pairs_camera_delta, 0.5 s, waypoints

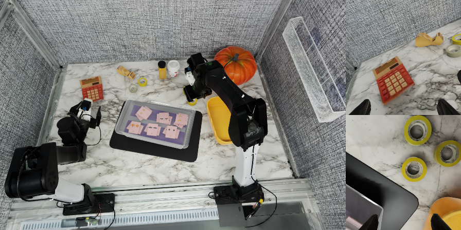R 100 -84 927, -10 30 95, 92 -33 20, 57. L -369 -38 891, 5 -77 64, 92 28 26, 76. Camera 889, 0 -48 -88

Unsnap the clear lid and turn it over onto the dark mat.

R: position x=+13 y=+54 z=-51 rotation rx=-0.4 ry=+8.9 rz=+15.2 grip=-13 | L: position x=+19 y=-10 z=+0 rotation rx=+3.6 ry=-5.4 rz=+18.1 grip=-7
